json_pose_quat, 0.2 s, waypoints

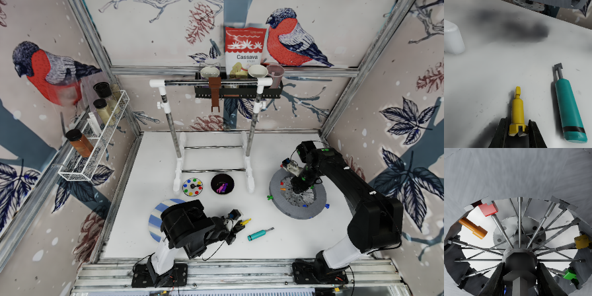R 299 -261 134, 3 1 -100, 59 -81 2, 32. L 184 -14 16, 39 -83 -40, -87 -48 16, 19. Camera -93 87 894, 63 -2 -77, -1 -100 1
{"right": {"position": [0.299, -0.261, 0.134], "rotation": [0.003, 0.951, 0.308, 0.017], "gripper": 0.032}, "left": {"position": [0.184, -0.014, 0.016], "rotation": [0.334, 0.741, -0.388, 0.435], "gripper": 0.019}}

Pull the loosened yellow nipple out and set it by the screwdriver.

{"right": {"position": [0.298, -0.262, 0.131], "rotation": [0.002, 0.951, 0.308, 0.008], "gripper": 0.000}, "left": {"position": [0.185, -0.013, 0.010], "rotation": [0.330, 0.747, -0.382, 0.432], "gripper": 0.000}}
